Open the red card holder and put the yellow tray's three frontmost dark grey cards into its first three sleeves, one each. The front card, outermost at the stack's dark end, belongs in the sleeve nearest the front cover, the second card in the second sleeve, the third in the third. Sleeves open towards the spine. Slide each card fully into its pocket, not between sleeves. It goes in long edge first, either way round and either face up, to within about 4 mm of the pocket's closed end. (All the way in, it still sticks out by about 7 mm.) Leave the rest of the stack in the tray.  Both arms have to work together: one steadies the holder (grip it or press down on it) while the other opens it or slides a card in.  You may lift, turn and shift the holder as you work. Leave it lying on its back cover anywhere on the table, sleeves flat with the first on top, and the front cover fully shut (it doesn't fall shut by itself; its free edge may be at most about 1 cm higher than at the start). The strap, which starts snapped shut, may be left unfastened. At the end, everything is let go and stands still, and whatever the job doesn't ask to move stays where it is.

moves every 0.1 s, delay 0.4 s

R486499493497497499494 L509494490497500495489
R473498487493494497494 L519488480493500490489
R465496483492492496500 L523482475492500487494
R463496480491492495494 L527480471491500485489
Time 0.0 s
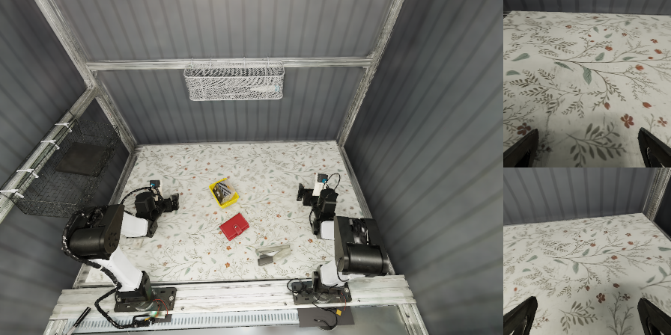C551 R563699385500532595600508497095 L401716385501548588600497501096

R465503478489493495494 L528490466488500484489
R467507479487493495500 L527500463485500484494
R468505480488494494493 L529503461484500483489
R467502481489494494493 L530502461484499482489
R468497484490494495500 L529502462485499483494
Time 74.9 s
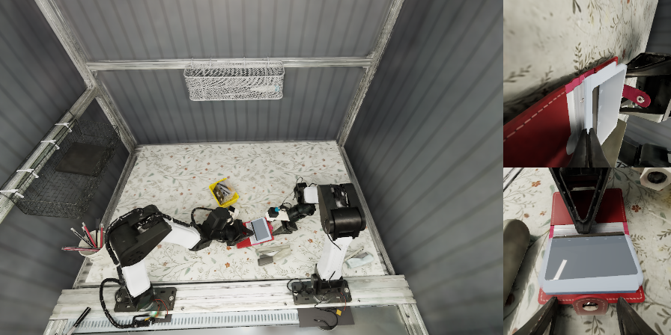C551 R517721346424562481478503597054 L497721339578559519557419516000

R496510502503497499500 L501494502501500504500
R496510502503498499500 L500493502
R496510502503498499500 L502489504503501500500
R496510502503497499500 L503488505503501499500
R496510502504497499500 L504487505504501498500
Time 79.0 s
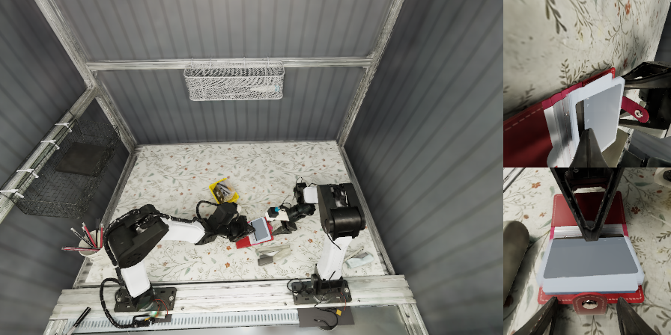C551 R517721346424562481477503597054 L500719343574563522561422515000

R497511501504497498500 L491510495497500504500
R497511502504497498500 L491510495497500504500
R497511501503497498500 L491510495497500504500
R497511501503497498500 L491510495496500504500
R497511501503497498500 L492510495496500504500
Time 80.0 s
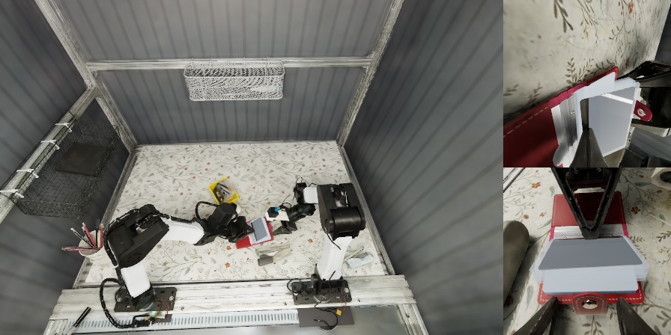C551 R517721346424562481477503597054 L498722342573565520563424516000

R497510501504497498500
R497510501504497498500
R497510501504497498500 L501500499
R497510501504497498500 L502500500
R497510501503497498500 L503499500
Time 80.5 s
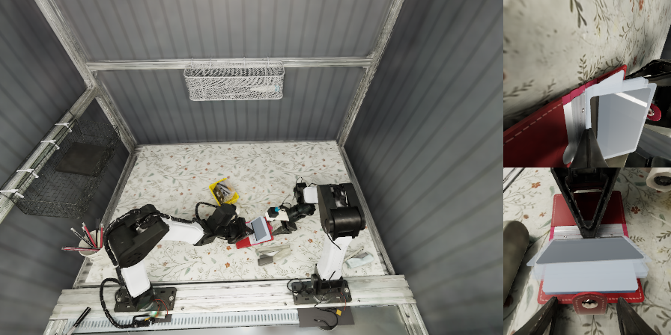C551 R517721346424562481477503597054 L498722342573565520563424516000

R497510501503497498500 L504498501
R497510501503497498500 L503498501
R497510502504497498500 L503498501
R497510502504497498500 L503498502
R497510501503497498500 L503499502
R497510501503497498500 L503498502
R497510501504497498500 L503498502
R497510501504497498500 L503498502
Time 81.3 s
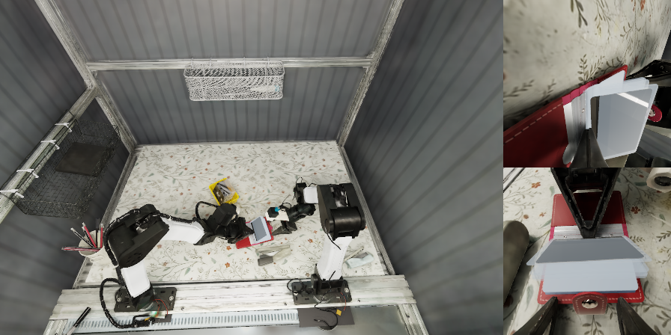C551 R517721346424562481477503597054 L498722342573566519564425517000

R497510502504497498500 L503498502
R497510501503497498500 L503498502498499506500
R497510502504497498500 L502498502497499512500
R497510502504497498500 L502499502496499517500
R497510501503497498500 L501499502497499519500
R497510501504497498500 L500499502499499514500
R497510501504497498500 L500499501500499509500
R497510501504497498500 L500498502501499504500
R497510501503497498500 L501499502
R497510501503497498500 L501498502
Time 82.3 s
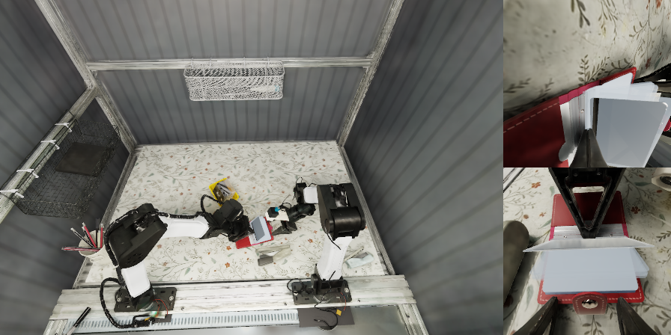C551 R517721346424562481477503597054 L498721342560578515576438520000

R497510501504497498500 L501498502
R497510501504497498500 L501498502
R497510501503497498500 L502498502
R497510501503497498500 L502498502
R497510502504498498500 L502498502
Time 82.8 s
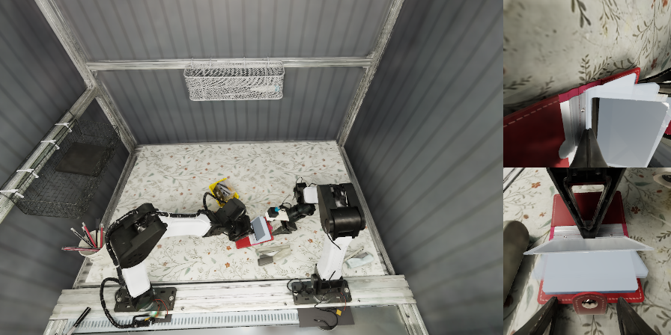C551 R517721346424562481477503597054 L498721342558580515577440520000

R497510501503497498500 L502498502
R497510501504497498500 L502498502
R497510502504497498500 L502498502
R497510501504497498500 L502498502
R497510501503497498500 L502498502
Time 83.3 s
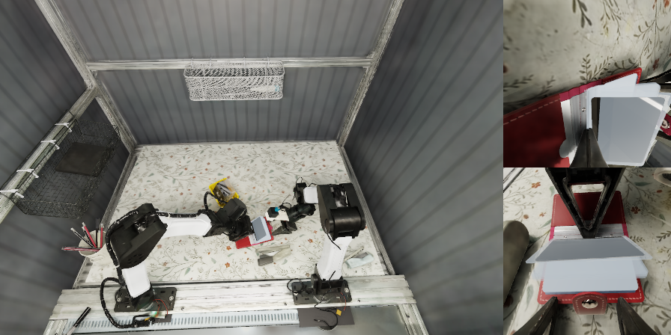C551 R517721346424562481477502597054 L498721342557581515578441521000

R497510501503497498500 L502498502
R497510501504497498500 L502498502
R497510502504497498500 L502498502
R497511501503498498500 L502498502
R499500502503497498500 L502498501
R500490503504496498500 L502498501
R501483503504496498500 L502498502
R500475503503497499500 L502499502
R497469502503498501500 L502499501
R493465502503499503500 L502499501
R490470501503499503500 L502499501
R488475500502499504500 L502498502
R487481500502499504500 L501499502
R487484502502500504500 L501498502
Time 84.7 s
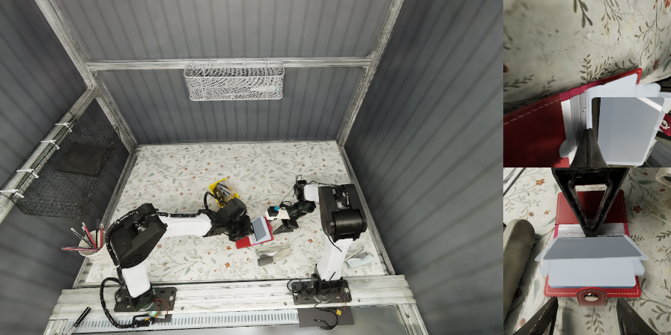C551 R518716347428566480475502597054 L498721342557581515578441521000

R487486503502501504500 L501499501
R488487504503501504500 L502499501
R489487505503501504500 L502499501
R491487505504501504500
R492487505504500505500
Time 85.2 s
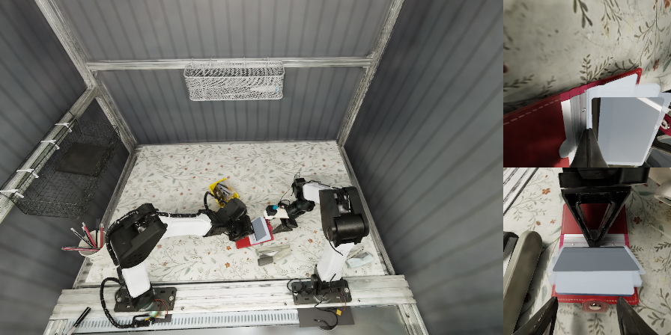C551 R516714345428566478473504596054 L498721342557580516578441521000

R492487505504500505500
R492487504504500505500
R493488504504500505500
R494490504503500504500
R495494503501501504500
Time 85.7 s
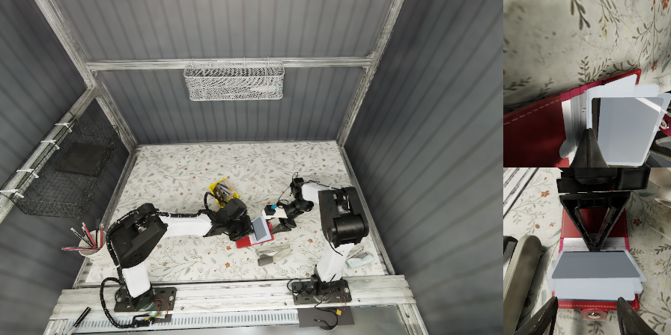C551 R515714345428566478474504596054 L498721342558580516577440521000

R497497501
R498498501
hold
hold
hold
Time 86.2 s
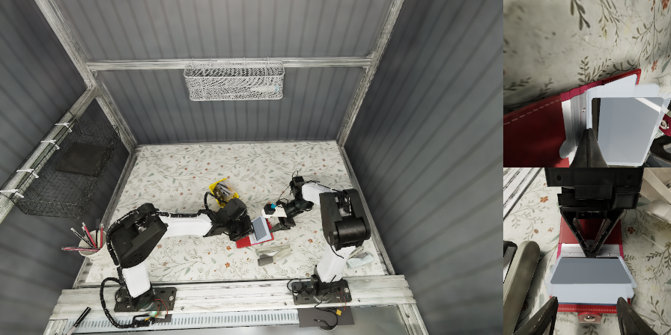C551 R514711346426564480474500597054 L498721342558580516577440521000

hold
R501501500501500493500
R500502500503500487500
R501503501505500481500
R503506503506500477500
R506508505506501475500
